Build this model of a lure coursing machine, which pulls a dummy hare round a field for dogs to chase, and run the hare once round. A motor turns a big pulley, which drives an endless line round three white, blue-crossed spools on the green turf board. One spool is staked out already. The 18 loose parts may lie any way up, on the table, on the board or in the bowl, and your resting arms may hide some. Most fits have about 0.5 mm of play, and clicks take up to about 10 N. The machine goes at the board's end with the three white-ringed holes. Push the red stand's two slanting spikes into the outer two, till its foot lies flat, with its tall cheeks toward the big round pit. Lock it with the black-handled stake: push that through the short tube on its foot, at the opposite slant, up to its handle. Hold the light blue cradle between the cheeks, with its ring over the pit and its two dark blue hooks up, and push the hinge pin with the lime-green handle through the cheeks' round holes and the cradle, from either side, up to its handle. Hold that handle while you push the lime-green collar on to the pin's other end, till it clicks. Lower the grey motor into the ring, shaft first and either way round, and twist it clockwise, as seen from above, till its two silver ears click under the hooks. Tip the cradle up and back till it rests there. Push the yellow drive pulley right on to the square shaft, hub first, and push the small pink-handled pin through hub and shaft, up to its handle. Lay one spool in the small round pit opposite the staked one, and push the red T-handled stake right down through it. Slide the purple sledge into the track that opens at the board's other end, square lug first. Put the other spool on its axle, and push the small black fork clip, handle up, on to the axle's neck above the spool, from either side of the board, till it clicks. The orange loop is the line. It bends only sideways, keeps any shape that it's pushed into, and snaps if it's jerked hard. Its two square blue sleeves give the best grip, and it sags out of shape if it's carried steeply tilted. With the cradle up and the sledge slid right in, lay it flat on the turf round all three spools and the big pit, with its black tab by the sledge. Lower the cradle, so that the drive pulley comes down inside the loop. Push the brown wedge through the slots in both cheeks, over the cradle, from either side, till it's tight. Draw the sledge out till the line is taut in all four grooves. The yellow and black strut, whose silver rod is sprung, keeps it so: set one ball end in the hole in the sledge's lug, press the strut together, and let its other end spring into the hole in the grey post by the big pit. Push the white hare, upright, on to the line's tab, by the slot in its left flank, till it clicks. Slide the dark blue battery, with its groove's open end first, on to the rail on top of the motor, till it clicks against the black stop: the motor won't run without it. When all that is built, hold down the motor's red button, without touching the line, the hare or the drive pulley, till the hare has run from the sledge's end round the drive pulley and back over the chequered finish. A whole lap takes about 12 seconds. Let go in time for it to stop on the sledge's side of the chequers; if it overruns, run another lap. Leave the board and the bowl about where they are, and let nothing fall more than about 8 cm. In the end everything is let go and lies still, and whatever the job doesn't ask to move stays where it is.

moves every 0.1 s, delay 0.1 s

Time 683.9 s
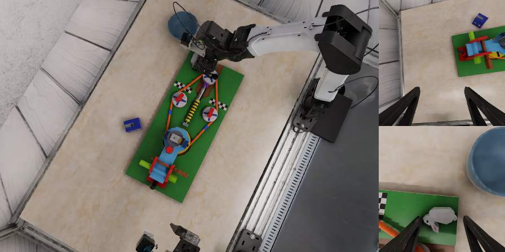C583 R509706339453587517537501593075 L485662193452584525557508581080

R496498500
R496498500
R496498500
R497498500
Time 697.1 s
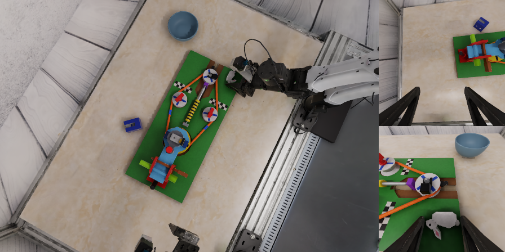C583 R540705321428562532543504590066 L485661193452584525553505585080

hold
R500499501500500500460
R500499501500500500460
R500499500500500500460
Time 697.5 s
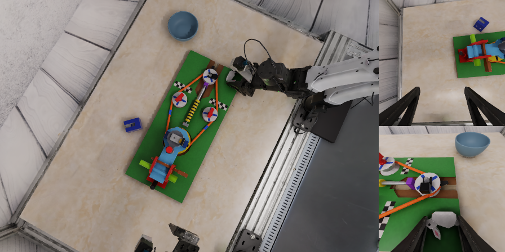C583 R540705322428562531543504590054 L485661193452584525553505585080

R500499499501500500460
R500499500501500500460
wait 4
R503493498496501495490 L500500500501498499500
R506486496491501490490 L500500500502496499500
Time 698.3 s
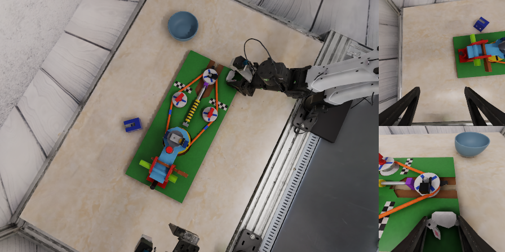C583 R541705322429563531543504590054 L485661193452584525553505585080

R502472498488503490490 L500500500502496499500
R498465500486504491490 L499500501501497499500
R502472501485505490490
R505484501481506487490
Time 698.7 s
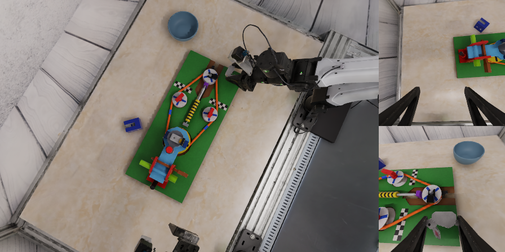C583 R538693323431566529545509589054 L485662193452584525551503586080

R506490500478507486490
R504495501476509486490
R502500500475510485490
R503505499474510485490
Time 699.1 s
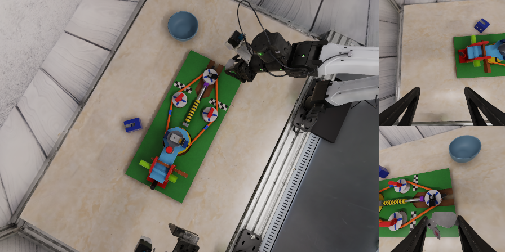C583 R536686325438575522552518584054 L485662193452584525550503587080

R502505498474511486490
R502504498475512486490 L499498500
R501504498475512487490 L500498500
R501504499475513487490 L500497500
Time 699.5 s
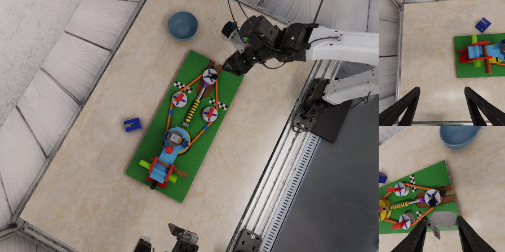C583 R535687327450586509565530570054 L485662193452585524549503587080

R501505499476513487490 L499497500
R501505498476514487490 L499497500
R501504497476514487490 L499497501
R501504497476515486490 L500499501
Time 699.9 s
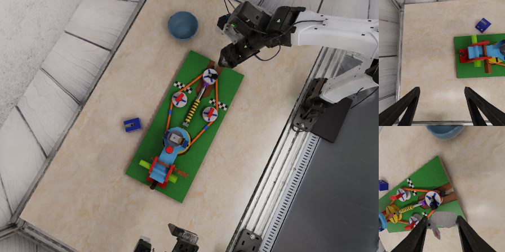C583 R533687329460592497576535554054 L485662193452584524549503587080

R501505497476515486490
R502506497476515486490
R503506496476515486490
R503506496476516485490
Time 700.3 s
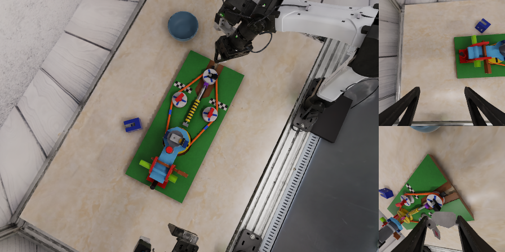C583 R531689331468593484586536536054 L485661193452584524549503587080

R502505496476516485490
R502505496476516485490
R503505495476517485490
R504506494476517485490
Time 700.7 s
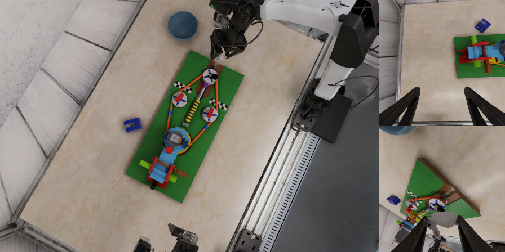C583 R528690334473592471593532516054 L485661193452584524549503587080

R504505494475517484490
R502506495476517484490
R501506496476517484490
R502510495477516485490
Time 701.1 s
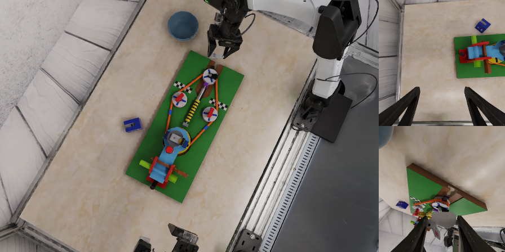C583 R526692336477588459597523496054 L485661193452584524549503587080

R503511494479515486490
R504511494481513487490
R505509493484510489490
R505507493487507491490
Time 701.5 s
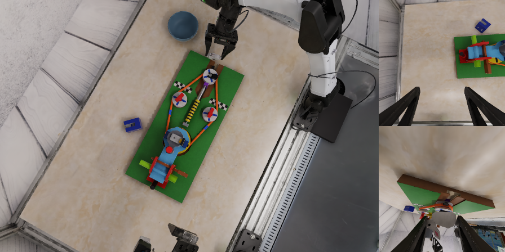C583 R524696337479584450597513480054 L485661193452584524549503587080

R506507493488506492490
R506507493489505492490
R506509494489505492490
R506508494490504492490
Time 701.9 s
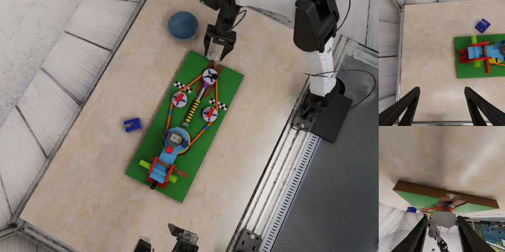C583 R524699337479582446597509475054 L485661193452584524549503587080

R506505493491503493490
R506502493492503494490
R507500493493502494490
R507500493493502494490
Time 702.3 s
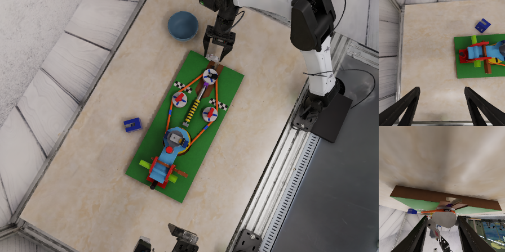C583 R524700337479581445596507474054 L485661193452584524549503587080

R507500493493502494490
R507500493493502494490
R507500493494502495490
R506500494495501496490
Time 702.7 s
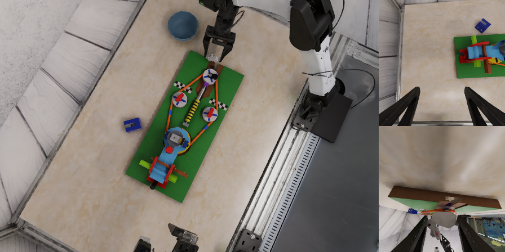C583 R524700337480580443596504473054 L485661193452584524549503587080

R504499496497501498490
R502500498
R501500499
hold
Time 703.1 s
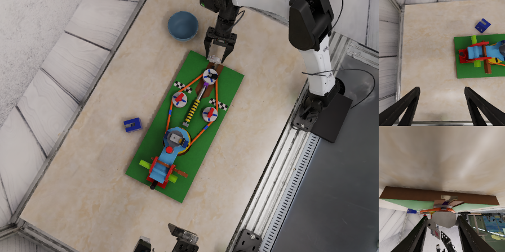C583 R526700336482578441596501471054 L485661193452584524549503587080

hold
R501503500
R501506500
R501509500
R501511500
R500510499
R499509497
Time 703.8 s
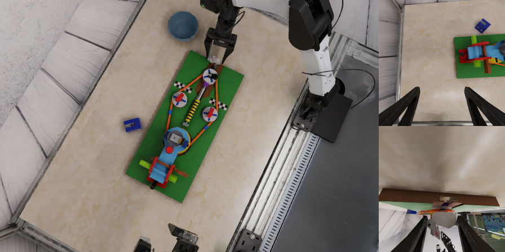C583 R526701335482578440596500471054 L485661193452584524549503587080

R499507498
R499505498
R498503499
R499503499
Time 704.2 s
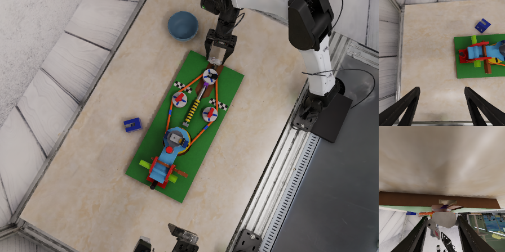C583 R526702335482578440596500471054 L485661193452584524549503587080

R499503499
R499503499
R499502500
R498500501
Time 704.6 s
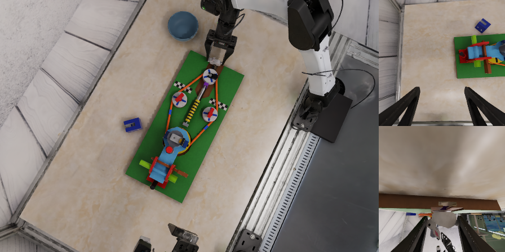C583 R526703335482578440596500471054 L485661193452584524549503587080

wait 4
R499499498
R498499497
R498499495
R498499494
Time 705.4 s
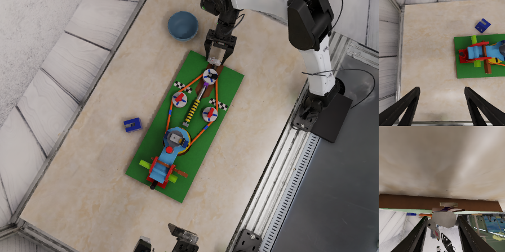C583 R526704335481578441596501471054 L485661193452584524549503587080

R498498493
R498497493
R498496495
R499495496
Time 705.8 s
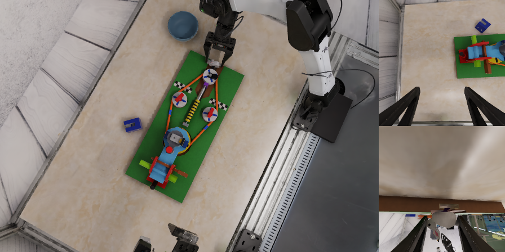C583 R526705334482578440596500471054 L485661193452584524549503587080

R499494496
R499493496
R499493496
R499493496
R499493496
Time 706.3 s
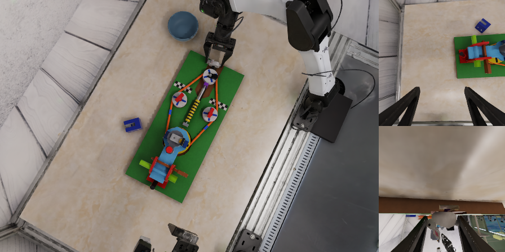C583 R526705334482578441595500470054 L485661193452584524549503587080

R499493497
R499494497
R499494497
R499495497
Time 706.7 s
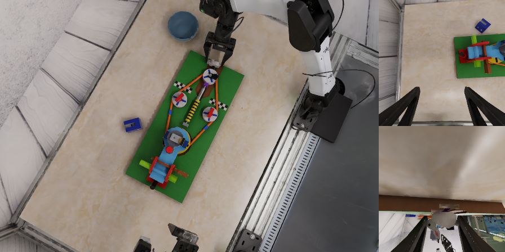C583 R525704334481579442596501471054 L485661193452584524549503587080

R500497497
R500497497
R500498497
R500498497
R500498497
R500498497
R500498497
R500498498
R500498498
R500498498
R500498498
R500498498
R500498498
R500498498
R501498500498499500490
R501498502
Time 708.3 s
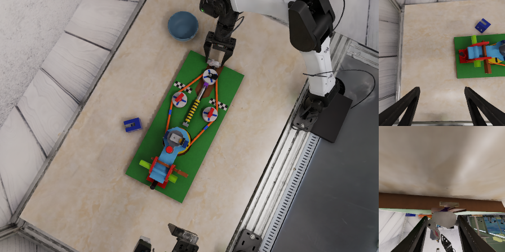C583 R525704333481579441596501471054 L485661193452584524549503587080

R502498504
R502503511
R502503511
R502504511
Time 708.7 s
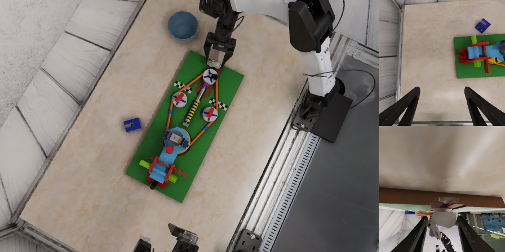C583 R525702332482578440596501472054 L485661193452584524549503587080

R502504511
R502503511
R502504511
R502504511
R502504511
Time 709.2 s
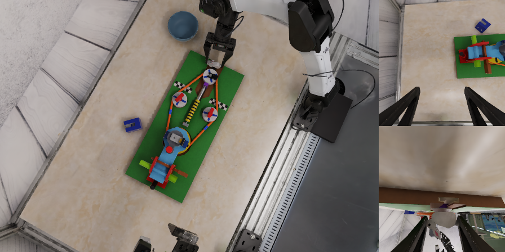C583 R525702332482577439596500473054 L485661193452584524549503587080

R501504509
R501503509
R501503509
R501503508
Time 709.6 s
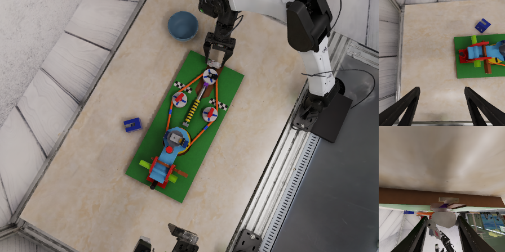C583 R525702332483577438596500473054 L485661193452584524549503587080

R501503508503501500490
R501503506503501500490
R500504503
R499506498503498499490
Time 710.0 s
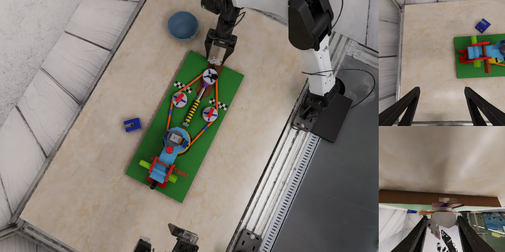C583 R526702335481577439595500470054 L485661193452584524549503587080

R498506497503498499490
R499506497503498499490
R499505498
R501504500
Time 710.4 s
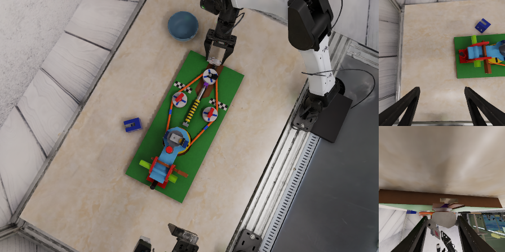C583 R526702335481577440596501471054 L485661193452584524549503587080

R502503501
R502501501
hold
hold
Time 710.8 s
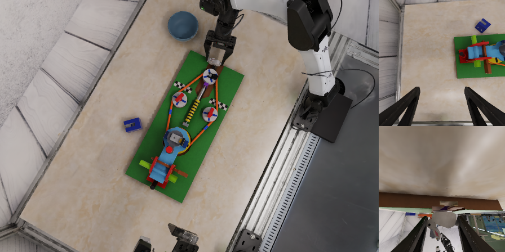C583 R526703335482578441596500472054 L485661193452584524549503587080

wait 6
R499498499499501501490
R499498499499503501490
R499497498500503501490
R498495498500503501490
R496495500500503502490
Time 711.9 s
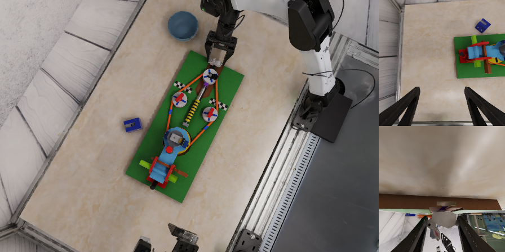C583 R527703334482578441595499470054 L485661193452584524549503587080

R496497501
R496499500
R496499499
R496499500
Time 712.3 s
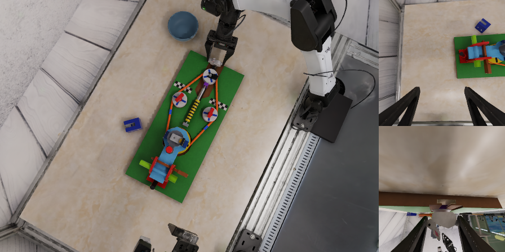C583 R526702334481579441595499469054 L485661193452584524549503587080

R497499500
R498499500
hold
hold
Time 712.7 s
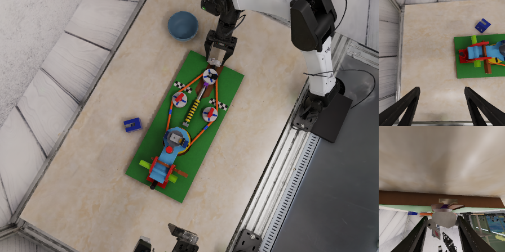C583 R526702334480578441595500468054 L485661193452584524549503587080

hold
R499500498
R499500497
R499500496
R499499495
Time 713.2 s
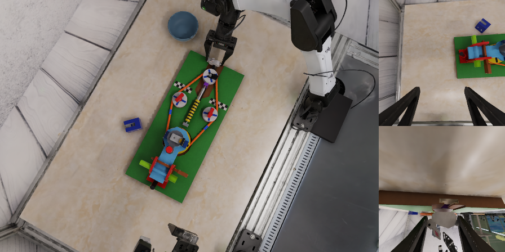C583 R526702334479578441595500468054 L485661193452584524549503587080

R499499495
R498499496
R499499497
R499500498
